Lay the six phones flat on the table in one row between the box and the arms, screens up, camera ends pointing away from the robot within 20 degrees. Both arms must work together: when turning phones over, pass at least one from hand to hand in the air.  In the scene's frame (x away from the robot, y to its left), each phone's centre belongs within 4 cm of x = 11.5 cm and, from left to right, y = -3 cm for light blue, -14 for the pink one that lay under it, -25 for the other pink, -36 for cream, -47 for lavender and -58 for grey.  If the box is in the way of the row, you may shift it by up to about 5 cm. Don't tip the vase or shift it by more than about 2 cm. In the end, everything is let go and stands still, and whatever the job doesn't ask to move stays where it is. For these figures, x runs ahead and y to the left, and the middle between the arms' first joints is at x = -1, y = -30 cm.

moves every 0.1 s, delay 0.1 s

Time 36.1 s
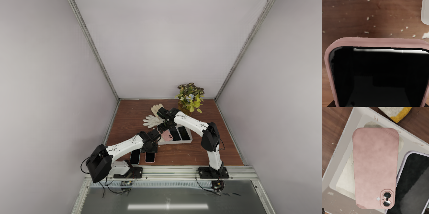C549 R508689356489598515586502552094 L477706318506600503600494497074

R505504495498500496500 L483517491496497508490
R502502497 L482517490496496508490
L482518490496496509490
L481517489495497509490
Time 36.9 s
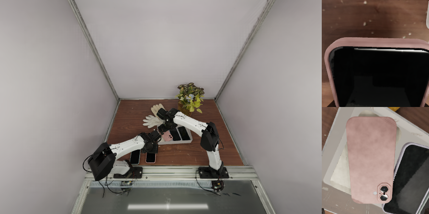C549 R509691355493599513586499552094 L477711318507600503600493497074

L480509488495497509490
L482507489495497508490
L486505491496497506490
L491502494498498504490
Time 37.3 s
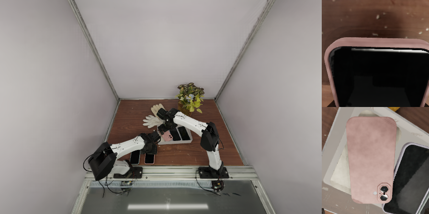C549 R509691355493599513586499552094 L474712316502600501600498499074

L495501497
L498500499
hold
hold
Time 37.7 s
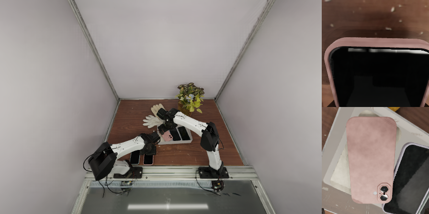C549 R509691355493599513586499552094 L472713315499600499600501500074

hold
R498514499 L501506500
R496529498 L501513500
R496533497 L501514501
R498534498 L503511503
R497530501 L506506505502500498490
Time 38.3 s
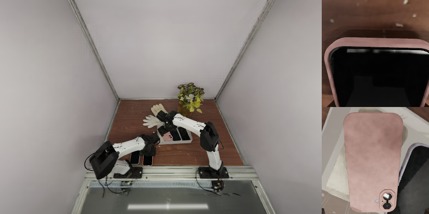C549 R509697354494599512586499552094 L471716314497600498600503500074

R499530501 L507505506502501497490
R500528500 L505505504
R500520501 L504504503
R500518500 L504502503
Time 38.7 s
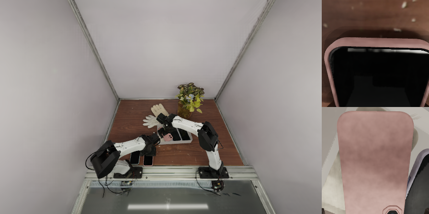C549 R508704354493599513586499552094 L471718315498600498600502500074

R501516499 L504502503
R503518498 L504502503
R504517497 L504502503
R504517497 L504502503
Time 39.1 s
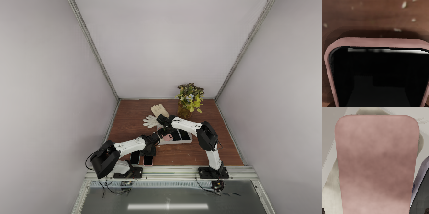C549 R507707355492599514586500552094 L471718315498600498600502500074

R504517497 L503502502
R504517497 L503502501
R504515497 L503502501
R504511497 L503502501
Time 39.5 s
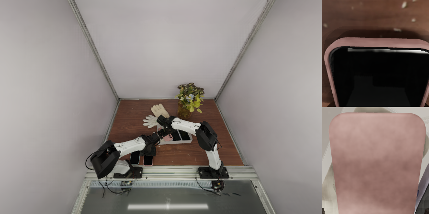C549 R507710355492599514586500552094 L471718315498600498600502500074

R504509497 L503502501
R505508496 L503502501
R505508496 L502502502
R505508496 L502502502
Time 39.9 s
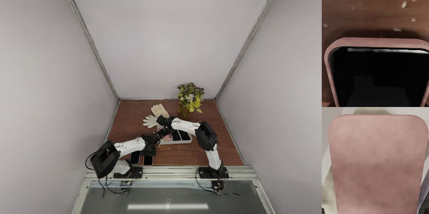C549 R507711355491599514586500552094 L471718315498600498600502500074

R505507496 L502502502
R503505498 L503502501
R502503499 L503502501
L503502501
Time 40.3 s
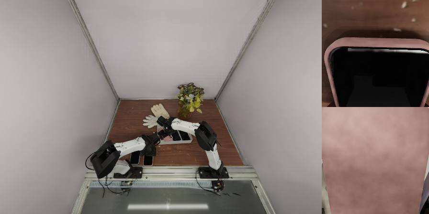C549 R508713354493599513586499552094 L471718315498600498600502500074

L503502501
L503502501
R500500500500500500462 L502502502501500499521
R500500500500500500462 L502502502501500499521
R500500500500500500479 L502501501500500499517
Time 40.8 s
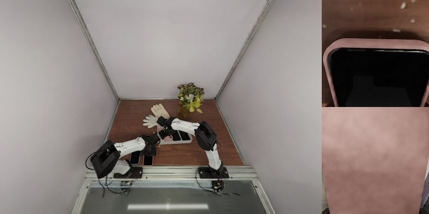C549 R508713354493599513586499552076 L472718315499600499600501500085

R500500500500500500483
R500500500500500500483
R500500500500500500483
R500493500 L499494498
R500486500 L499489498
R500470500500500501490 L500475499
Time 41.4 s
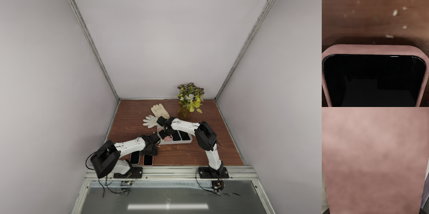C549 R508713354493599513586499552074 L473718316500600500600500500094

R500454500 L501462500500501499500
R498446500501500508490 L505454505502502493500
R498443499502500514490 L506454506503503489500
R501447495501500522490 L506461507503505485500
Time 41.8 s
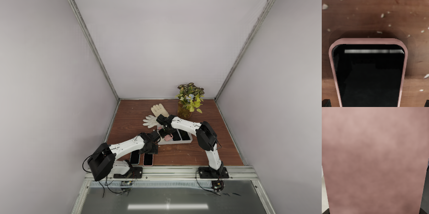C549 R508707353493599511586500552074 L474709317503600502600497499094

R502450494501500527490 L508466509503506481500
R500455496502500531490 L512468512505508478500
R493457499503500534490 L517467514506509475500
R487457500504498536490 L521465515508511474500
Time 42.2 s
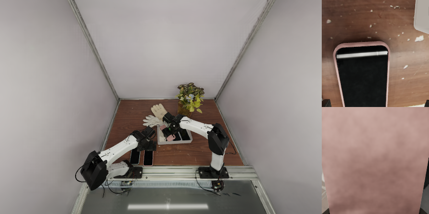C549 R513699350477597509586516548074 L474701320519598504598481497094

R484454501505498538490 L523464517509511472500
R483451502506498539490 L525461519510511471500
R483449502507498540490 L526459520511511470500
R483446502507498540490 L527458520512511469500
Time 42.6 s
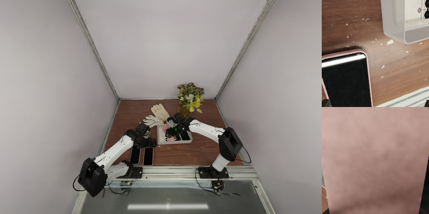C549 R515695347453588509580539546074 L477695324541591506591460491094

R483444502508498541490 L527456521513512469500
R484443502508498541490 L527455521514512469500
R485441501509498541490 L526455521514512469500
R486439500509497541490 L526455522514511468500
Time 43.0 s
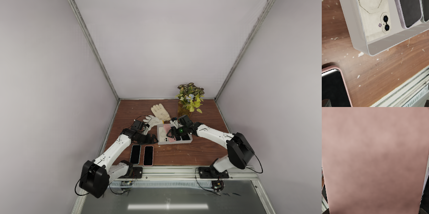C549 R515691345431572510568560542074 L482688329563578508578439483094

R487437500510497541490 L526455522514511468500
R489435499511497542490 L526454522515511468500
R490434498512497542490 L525455521515511468500
R492432497513496542490 L523456520514511468500
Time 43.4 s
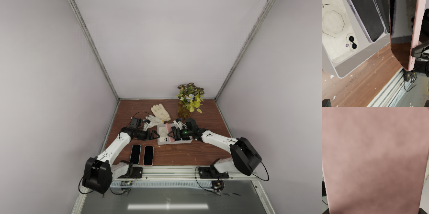C549 R516688343414550513551578537074 L488681336581558509558423474094

R494429497514496542490 L521457519513510469500
R496427497516497541490 L520458517512510469500
R498428495517497539490 L519457517512510469500
R499435495516497533490 L517456516513510470500
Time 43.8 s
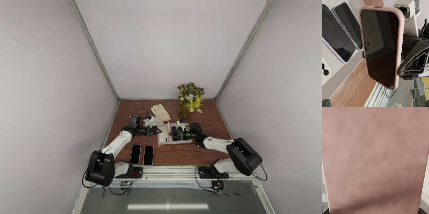C549 R515682341404523516527590535074 L494674342594534507534413465094

R501439495516497528490 L515455516513509471500
R501444497517497521490 L516457512513508476500
R502452497516498516490 L516459507513507480500
R502461497515498512490 L513463502512506485500
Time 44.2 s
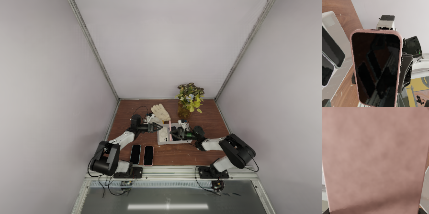C549 R515675341402504517510593536074 L498669349599512505513409461094

R502468497513498509490 L512469497511505490500
R502473498512498507490 L511474495510504494500
R502475498511499506490 L511481495508503496500
R502476499511499506490 L510485498506502497500
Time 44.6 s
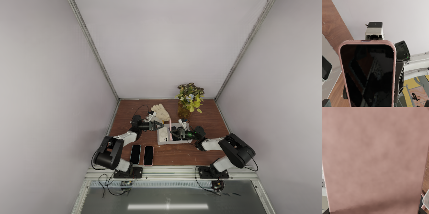C549 R515671340401499516506592540074 L502664349600503501504410456094

R502479499509500505490 L509487501505500497500
R501482499508500504490 L510487502505500498500
R500487500505500503490 L509486502505499498500
R500492501503500502490 L507485503506499498500
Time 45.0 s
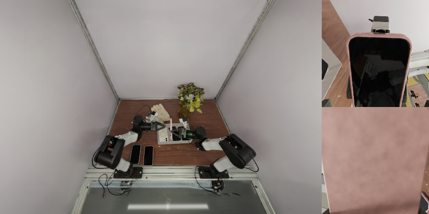C549 R515667340401494515502589546074 L505665347600503499502410456094

R499496501 L504485504506499498500
R499499502 L502485504506499498500
L502485504506500498500
R500501501 L502485503506500497500
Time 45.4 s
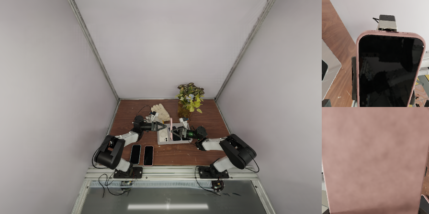C549 R515665340401492514500588548074 L506665348600503500503410456094

R500502501 L502485503506500497500
R500502501 L502487502505500498500
R500502501 L501490502504500498500
R500502501 L501494501
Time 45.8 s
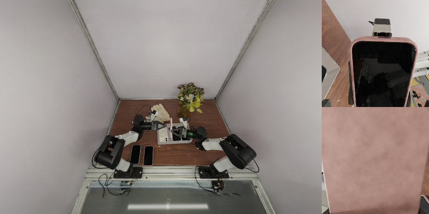C549 R515665340401492514500588548074 L506662348600502500501412453094

R500502501 L500497500
R500502501
R500502501
R500502501
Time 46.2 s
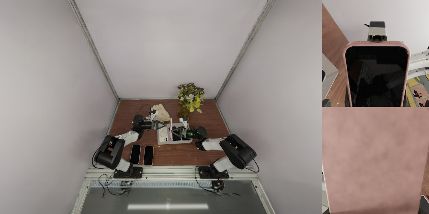C549 R515665340401492514500588548074 L506661349600500500500413451094

R500502501
hold
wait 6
L505503499499501501500
L510504499499503502500
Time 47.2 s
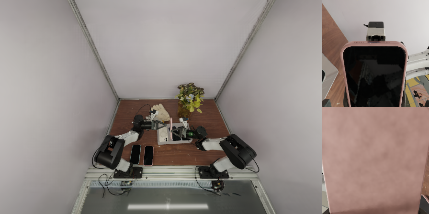C549 R515666340401493514500588547074 L506660349600500500500413451094

L515504499499502502500
L515502501
L511500502
L509500504
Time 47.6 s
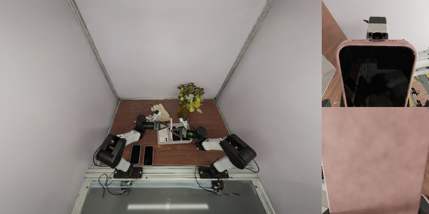C549 R515666340401493514500588547074 L511662347600502497500412453094

L508499504
L506499503
L507499503
L507499503
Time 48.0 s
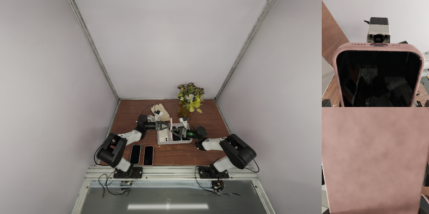C549 R515666340401493514501588547074 L513662347600502498501412453094

L506499503
L506499502
L506498503
L505498502
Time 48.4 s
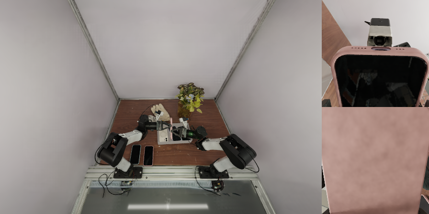C549 R515666340401493514501588547074 L515662347600502498501411454094

L503498502
L501499502
L501499502
L501499502
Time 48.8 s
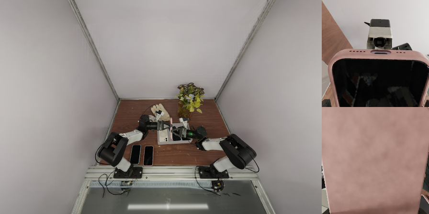C549 R515666340401493515501588547074 L516662348600502498501412453094

L501499502
hold
hold
hold
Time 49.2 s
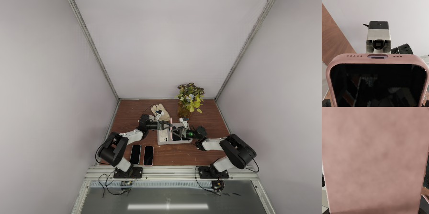C549 R515666340401493515501588547074 L516662348600502498501412452094

hold
hold
hold
L500499500500501500462
L500499500500501500462
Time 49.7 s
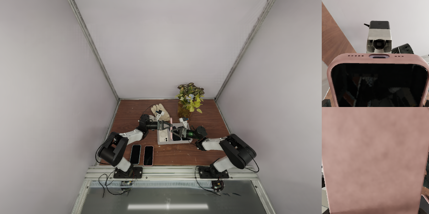C549 R515666340401493515501588547074 L516662348600502498501412452085

L500500499500500500479
L499499499500500499483
L499499499500500499483
L499499499500500499482
R500500499500500500521
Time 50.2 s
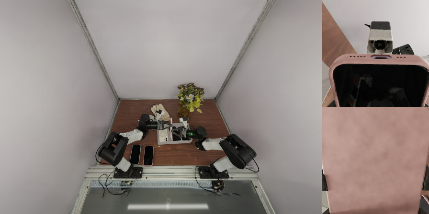C549 R515666340401493515501588547074 L516662349600502499501412452074

R500500500500500500521
R500501500500500500517
R500503499 L499499499
R500504499
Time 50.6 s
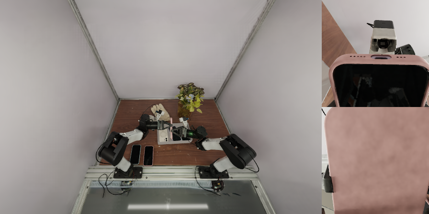C549 R515665340401492515500587549094 L516662349600502499501412453074

R500504499
R506505498 L494500499
R512505498 L489500499501501501490
R524507496499500496500 L483501495504505501490
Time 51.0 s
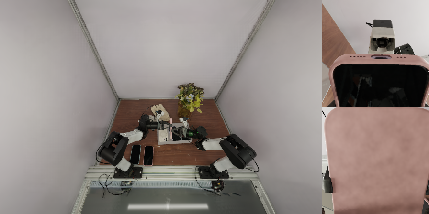C549 R516665341402492515500587549094 L516662348600502499501412453074

R532507492499499493500 L479501493507508502490
R533508489500499487500 L483503485513513503490
R530514487499498481500 L489505478517518504490
R526524487496498474500 L494504475520521505490
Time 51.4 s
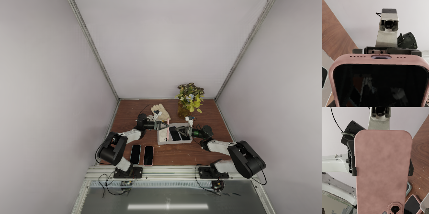C549 R526663342402496520507585552094 L511665348600504494500414448074

R524530490493499471500 L495502476522523504490
R524534490491499469500 L494502476522523504490
R527538487490500467500 L492507471521524504490
R530538485491500466500 L490513466519526505490
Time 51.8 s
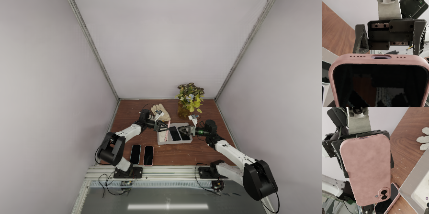C549 R533664342404517524528580553094 L511665345597513480495428431074

R532535482492500466500 L489516462519529506490
R532534481493500467500 L488512457520531506490
R532533480493500468500 L487508454523533506490
R531532481494501469500 L486505451524535506490
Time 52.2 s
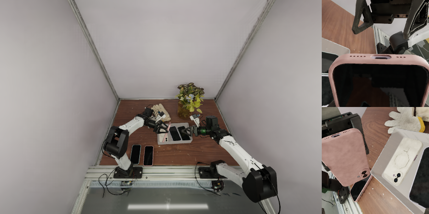C549 R541669342415546527553569550094 L510671344592523469490439422074

R531529483494502469500 L486504449523536506490
R531528485495502469500 L485503449520535506490
R531525487496502470500 L485501453517531506490
R531524488496502470500 L485500459513526506490
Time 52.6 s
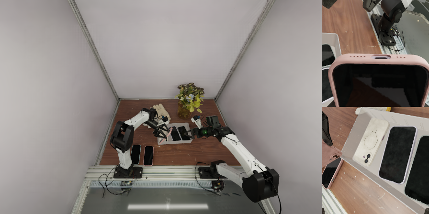C549 R550675341433568529572551547094 L509676336578541453468462413074

R530523488496502470500 L487499466512524506490
R530522488496502470500 L488498469512522507490
R531520489496502470500 L489498470512521507490
R531519490497503471500 L488498470512521507490
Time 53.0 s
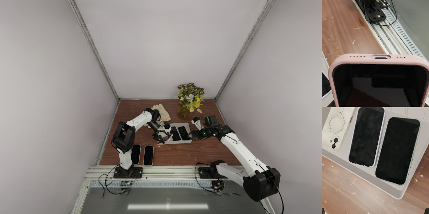C549 R558681340456584531585528545094 L507680329563556446449477417074

R531517490497503472500 L487495470512521507490
R526514491497503477500 L487494472513521506490
R522511491497502482500 L487495473514520506490
R515507492497502488500 L487497475514520506490
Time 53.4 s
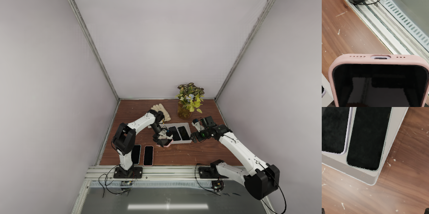C549 R565685339478592531590507542094 L506684324548569446434488426074

R509504492497501493500 L487500476514520507490
R505503491496500496500 L485503476514520508490
R503503491496499498500 L484506475514520509490
R502503491496499498500 L482507476514520509490
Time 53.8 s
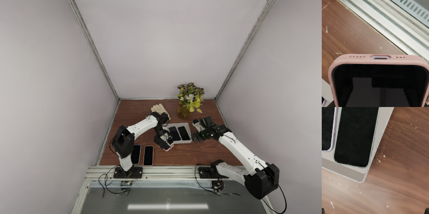C549 R567686339485593532591500541094 L506687321535582454421499439074

R501502491496499499500 L482507477514520509490
R501502492496499499500 L482507479515520509490
R500501494 L482508480515521509490
R499500497 L482508481516521509490
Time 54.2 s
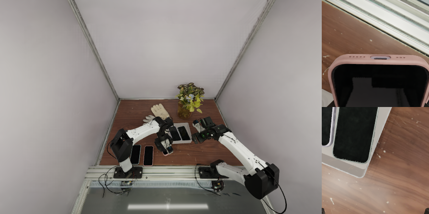C549 R568687337486595530591500541094 L506691316522591465410505456074

R499500498 L482508482516520510490
L481509483516520510490
L481509484517520510490
L480510486517519510490
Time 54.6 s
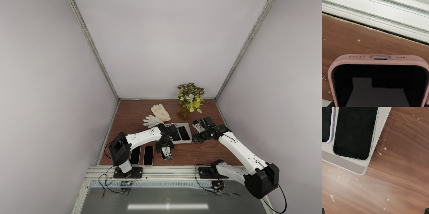C549 R568687337487595528591500541094 L505695312511597480403506476074

L480510488517519510490
L481515491514515509490
L482520494511512508490
L483515497507508507490
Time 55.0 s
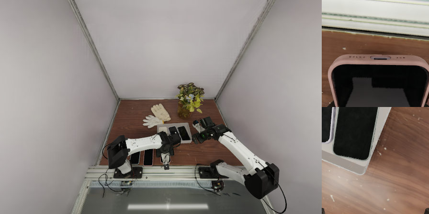C549 R568687337487595528591500542094 L504701308505600496400504494074

L485513498504505506490
L488512499502504505490
L486514497500503506490
L485514495499503507490
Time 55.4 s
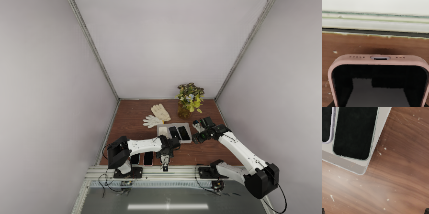C549 R568687337487595528591500542094 L504706309505600502400505497074

L484513494498503507490
L484511494498503508490
L483510493497503508490
L484510493497503508490
